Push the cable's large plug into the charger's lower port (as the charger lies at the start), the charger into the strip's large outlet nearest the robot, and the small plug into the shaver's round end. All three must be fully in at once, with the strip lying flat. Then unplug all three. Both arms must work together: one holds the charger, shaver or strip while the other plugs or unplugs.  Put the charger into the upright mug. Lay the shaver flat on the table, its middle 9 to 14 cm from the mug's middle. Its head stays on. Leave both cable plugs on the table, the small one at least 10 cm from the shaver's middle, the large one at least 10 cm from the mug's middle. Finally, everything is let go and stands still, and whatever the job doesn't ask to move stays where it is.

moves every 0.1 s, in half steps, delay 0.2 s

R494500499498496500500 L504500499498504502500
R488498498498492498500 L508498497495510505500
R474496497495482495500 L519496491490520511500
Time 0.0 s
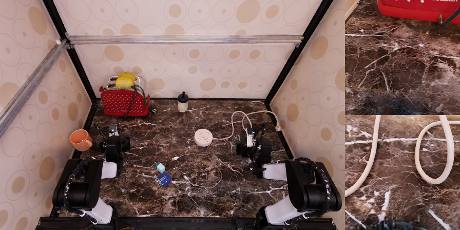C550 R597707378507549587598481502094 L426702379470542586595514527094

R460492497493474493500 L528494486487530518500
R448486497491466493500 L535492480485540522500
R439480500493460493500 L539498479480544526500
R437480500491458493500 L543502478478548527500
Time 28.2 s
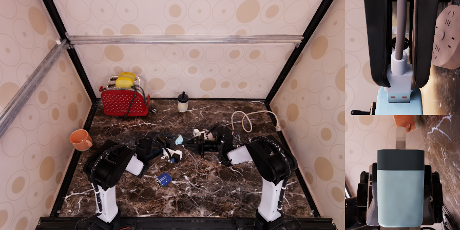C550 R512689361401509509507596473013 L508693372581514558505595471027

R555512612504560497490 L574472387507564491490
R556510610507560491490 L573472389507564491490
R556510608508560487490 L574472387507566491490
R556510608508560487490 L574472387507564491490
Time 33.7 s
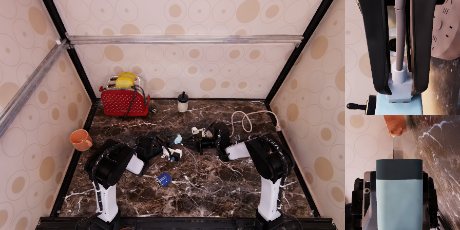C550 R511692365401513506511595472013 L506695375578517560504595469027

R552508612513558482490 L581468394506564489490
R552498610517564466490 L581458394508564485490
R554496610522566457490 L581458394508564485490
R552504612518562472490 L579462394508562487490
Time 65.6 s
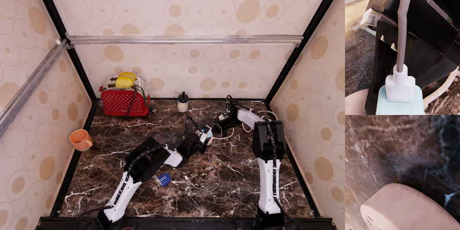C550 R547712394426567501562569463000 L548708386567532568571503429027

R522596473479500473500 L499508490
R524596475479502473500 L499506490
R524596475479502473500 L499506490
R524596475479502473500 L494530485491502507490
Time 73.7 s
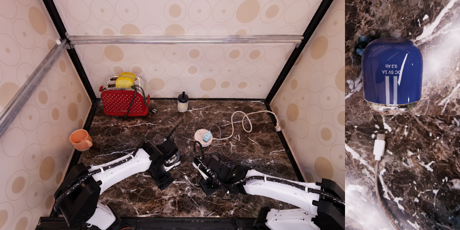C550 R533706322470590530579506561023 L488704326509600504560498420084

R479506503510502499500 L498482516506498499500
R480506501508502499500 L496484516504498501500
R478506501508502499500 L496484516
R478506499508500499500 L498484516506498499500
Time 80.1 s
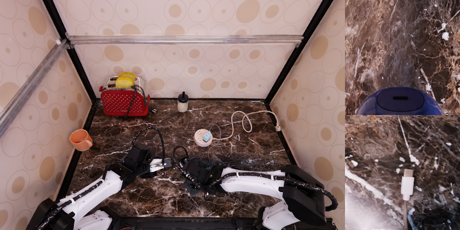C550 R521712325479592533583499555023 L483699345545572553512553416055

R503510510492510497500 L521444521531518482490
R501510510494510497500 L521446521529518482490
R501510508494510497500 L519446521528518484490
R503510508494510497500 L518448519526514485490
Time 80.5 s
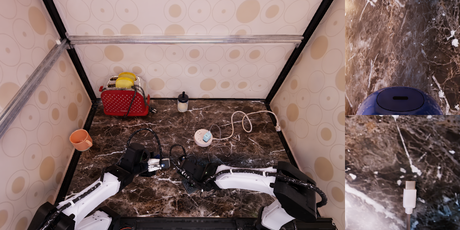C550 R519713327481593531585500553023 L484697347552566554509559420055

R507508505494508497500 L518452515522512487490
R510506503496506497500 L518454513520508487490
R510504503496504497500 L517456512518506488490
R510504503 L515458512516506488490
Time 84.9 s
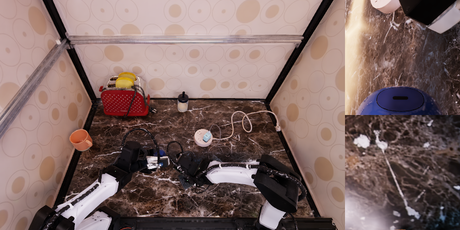C550 R517720333483594531587500548009 L486691349560556557508567426055

R507498495 L502498500504502499490
R507488495 L504496501506502499490
R505466495496502499492 L506494501511506495490
R505444495494502503492 L506492503515510494490
R497428496488504517492 L508492501519514492490
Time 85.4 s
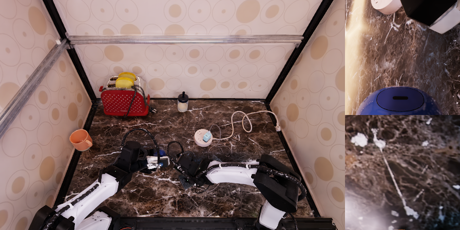C550 R517720333483594530587500549009 L486690350560555558508568427055

R486416500486506530492 L508498499521516493490
R480418499481508540492 L511498495521518491490
R474426495474508545492 L512496498523520491490
R471430492471508549492 L512492498523520491490
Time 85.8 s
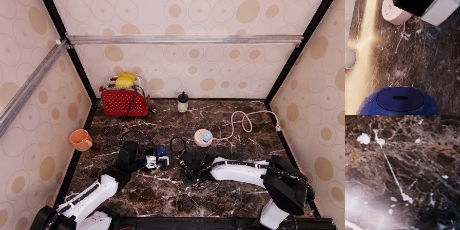C550 R518712333476594524588511546009 L487689351566547558506574433055

R467430490471508551492 L512488498526520489490
R465426489471508553492 L513488496526520489490
R463426489470506555492 L513490494526520489490
R465428489470506555492 L513488494526520489490
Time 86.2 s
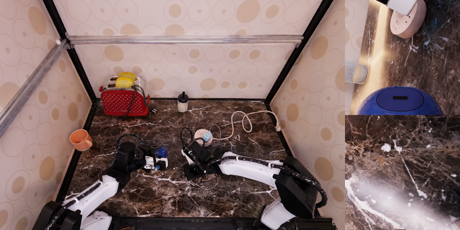C550 R516705333458590513586535537009 L488687351573538557505580440055

R465430487470506557492 L513488494526520489490
R466426485472506557492 L513486494526520489490
R463422487472506557492 L511486493528520490490
R463418491474506559492 L511486491528518490490
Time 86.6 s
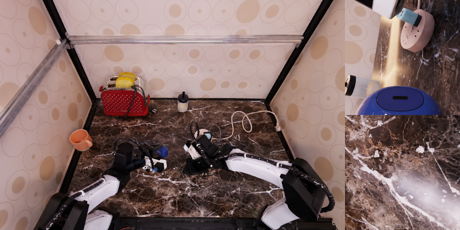C550 R513699333439579503577558525009 L490686352579529554504586449055

R463416493474506559492 L509484491528518490490
R465416493474506559492 L512484489526518489490
R465410493474506559492 L509482491526518489490
R466406495474506561492 L510486489525518491490
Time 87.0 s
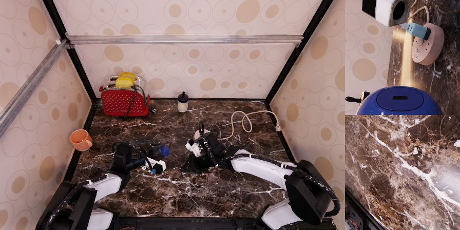C550 R510693332423563497563577511009 L491684353585519550505591458055

R468404496476506561492 L508486489525518491490
R468406500478506562492 L508486487525518491490
R467408502482506558492 L506486489523516491490
R473414504491504549492 L506488489519512492490
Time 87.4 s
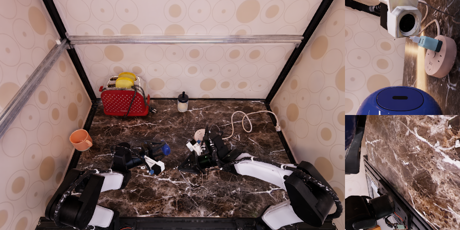C550 R507687331410543494543590493009 L493682353589510544505594468055

R474428511496502544492 L504488488515508494490
R476444513501502538492 L501490490511506495490
R478460515501502536492 L499494492506504497490
R480462513502502533492 L499500496
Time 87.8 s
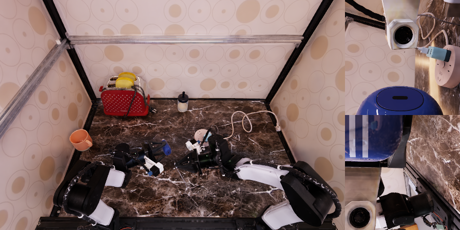C550 R503681332403525495525596486009 L494681352592503539507597476055

R480460513506500533492 L498502498
R482458512508500531492 L498504498
R487460506509500525492 L498506500
R492462501509498519492 L498508500
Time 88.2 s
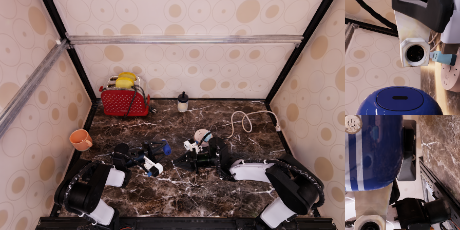C550 R501681335401514497514598483009 L494680352593502537507597478055

R494462497510498515492 L498508500
R494470497509498511492 L498508500
R497480496505498507492 L498506498
R497484496503498506492 L498506498
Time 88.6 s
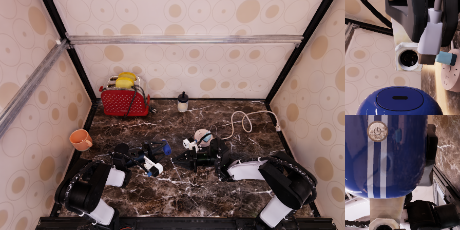C550 R500679336400508498508598485009 L494680352593502537507597478055

R499488496 L498506498
R498490498 L498504498
R498496498
hold
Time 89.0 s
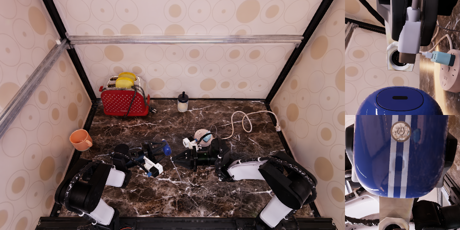C550 R500677336400505498505599486009 L494680351593502537507597477055

hold
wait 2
R499502504500496500492
R499504510497494504492
R498502512497494504492
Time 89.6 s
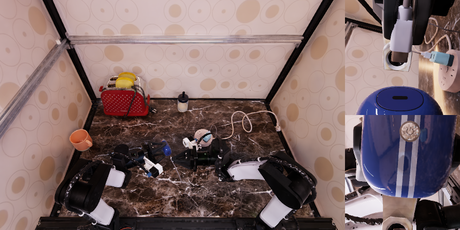C550 R500677336400505497505599486009 L494681351593502537507597477055

R496494518499494508492
R497484524501494510492
R499482524503494510492
R500482516503496508492
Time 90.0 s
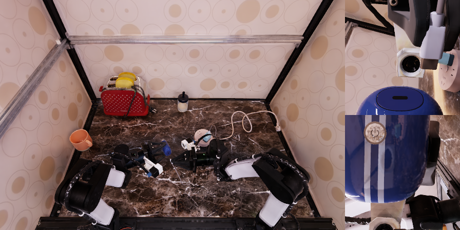C550 R499680336400504493505598482009 L494681351593502537507597477055

R501480510503498506492
R501480508505500505492
R501484510
R500486512
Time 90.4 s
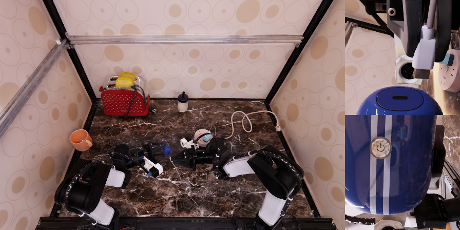C550 R499679337400502491504598482009 L494680351593502537507597477055

R501488510
R501492506
R500496502
hold
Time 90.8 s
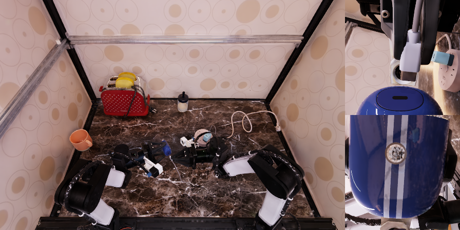C550 R499678338400501491503599483009 L494680351593502537507597477055

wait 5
R497496506
R497496510
R494500513
R494506513
R494514513
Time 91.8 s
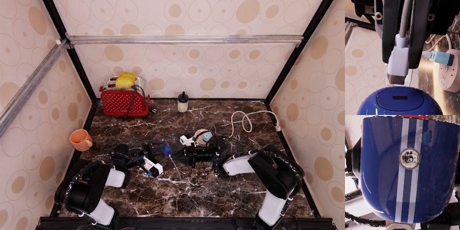C550 R499676339400500492501599486009 L494680351593502537507597477055

R494522515495500495492
R495526509493500495492
R497524506493500495492
R497524504493500495492
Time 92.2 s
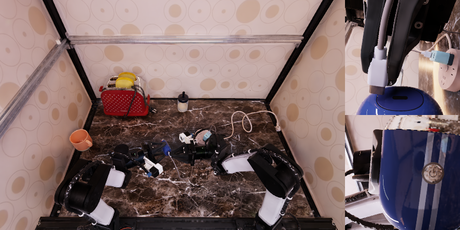C550 R498675341400499491500599487009 L494681352592502538507597476055

R498522502493500495492
R496522501493500495492
R496522501493500495492
R496522501493500495492
R496524501493500495492
R496524501491500495492
R496524501491500495492
R498522502493502495492
R497516504493502495492
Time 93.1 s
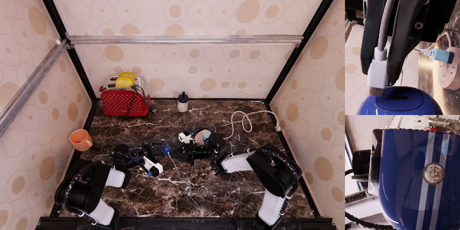C550 R497676341401499490501599487009 L493681352592503539507597476055

R499508504494504497492 L504498497
R499506504 L503498496
R499504504
R499504506
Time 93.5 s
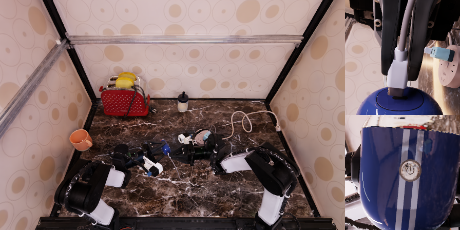C550 R497677341401500490502599485009 L493681352592503539508597476055

R499504504
R499502504
R501502504 L503498496
L504498497
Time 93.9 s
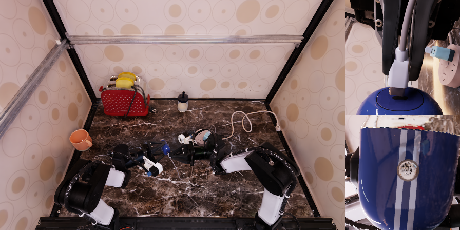C550 R497678341400501490502599484009 L493681353592503540508597476055

L504500497
L504500497
hold
hold
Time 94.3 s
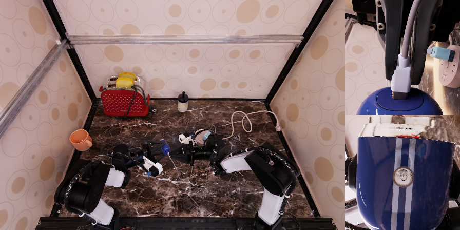C550 R497678342400501492502599483009 L493681352592502539508597476055

hold
hold
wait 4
R501504524490502497492 L508500489500508500490
R504508549481504493492 L513498478500514500490
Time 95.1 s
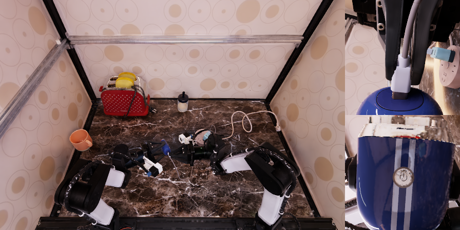C550 R497678342400501492502599483009 L493681352592502539508597477055

R502508549479504493492 L513498478500514500490
R504510559483514492492 L519496460500524500490
R505514569487526492492 L526496443502534498490
R507514570489530492492 L528494441502536498490
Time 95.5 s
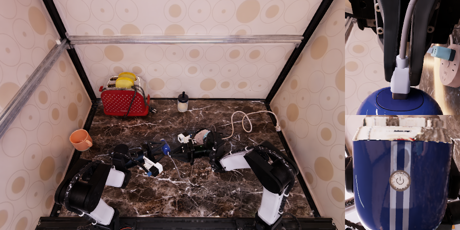C550 R497678343401502487504598478009 L493681353592502540508597477055

R507514580491536493492 L531492432504542499490
R509516586491538493492 L535490422506548499490
R508516592491542493492 L538488416506552499490
R509518596491544493492 L540488411506554499490
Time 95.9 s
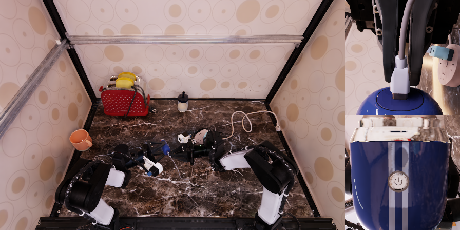C550 R497678343401502487505597477009 L493681353592503540507597476055

R509518598491546493492 L541488409506556497490
R510518602491548495492 L541488409506556497490
R512520609488550498492 L539486408506556497490
R511518611488550500492 L539484408506556497490
R511516611495552491492 L539482408506556497490
